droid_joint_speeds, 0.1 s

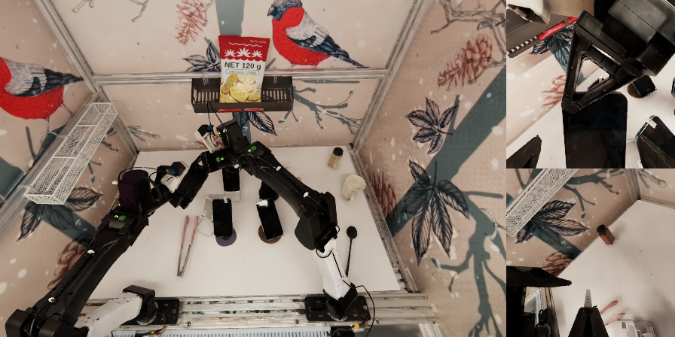R joints 40 124 127 -37 -35 18, 383 145 306, 15 88 -45, 71 -42 -57, 8. L joints -13 60 49 -9 21 26, 338 167 292, 78 -53 -34, -62 -72 -31, 91. Camera -120 -48 902, 63 0 -78, -2 -100 -2

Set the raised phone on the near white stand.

[-0.08, 0.14, -0.13, 0.06, -0.03, -0.16, 1.00, 0.12, -0.15, -0.02, -0.18, 0.12, -0.01, 0.00]
